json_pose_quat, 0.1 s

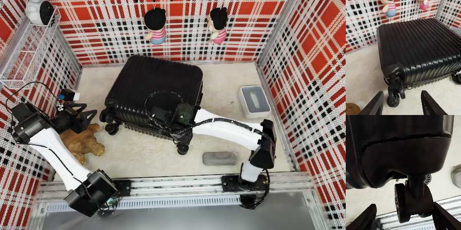R 173 -2 195, 30 4 -95, -34 -93 -15, 78. L 228 316 316, 74 -53 -42, -57 -82 2, 48. Camera -166 17 930, 50 -1 -86, -4 -100 -1
{"right": {"position": [0.173, -0.002, 0.195], "rotation": [0.050, -0.970, 0.185, -0.147], "gripper": 0.078}, "left": {"position": [0.228, 0.316, 0.316], "rotation": [0.171, 0.807, -0.247, 0.509], "gripper": 0.048}}

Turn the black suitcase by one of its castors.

{"right": {"position": [0.170, -0.008, 0.183], "rotation": [0.019, -0.974, 0.177, -0.140], "gripper": 0.079}, "left": {"gripper": 0.049}}
